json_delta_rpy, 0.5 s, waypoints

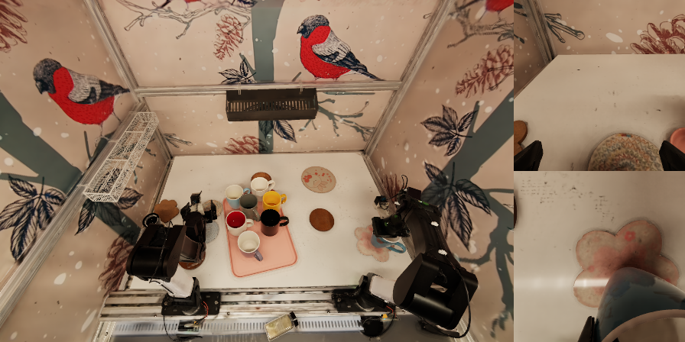R 205 -391 105, 17 4 -98, -5 -100 -5, 7. L 360 315 92, 95 15 -26, 14 -99 -7, 93. Camera -124 59 873, 65 0 -76, -2 -100 -2

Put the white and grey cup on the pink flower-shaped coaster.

{"right": {"position": {"x": 5.2, "y": -4.2, "z": 2.8}, "rotation": {"roll": -0.6, "pitch": -1.4, "yaw": 1.5}, "grip": 0.00}, "left": {"position": {"x": 0.0, "y": 0.0, "z": 0.1}}}
